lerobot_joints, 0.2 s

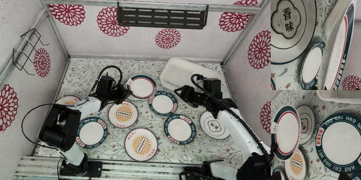R joints 9 75 57 -29 -26 39, 340 -172 194, 56 54 -63, -8 -72 -69, 64. L joints -17 97 50 9 33 -68, 384 89 118, 48 -72 -50, 28 -41 87, 4. Camera -117 49 900, 56 1 -83, 5 -100 2
{"right_j1.pos": 8.9, "right_j2.pos": 74.6, "right_j3.pos": 56.7, "right_j4.pos": -28.7, "right_j5.pos": -26.0, "right_j6.pos": 39.4, "right_grip.pos": 68, "left_j1.pos": -16.6, "left_j2.pos": 96.5, "left_j3.pos": 50.2, "left_j4.pos": 8.7, "left_j5.pos": 32.6, "left_j6.pos": -68.3, "left_grip.pos": 4}

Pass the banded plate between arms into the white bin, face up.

{"right_j1.pos": 9.0, "right_j2.pos": 79.8, "right_j3.pos": 60.7, "right_j4.pos": -28.6, "right_j5.pos": -35.1, "right_j6.pos": 43.6, "right_grip.pos": 67, "left_j1.pos": -18.5, "left_j2.pos": 97.7, "left_j3.pos": 51.7, "left_j4.pos": 7.6, "left_j5.pos": 35.0, "left_j6.pos": -67.3, "left_grip.pos": 0}
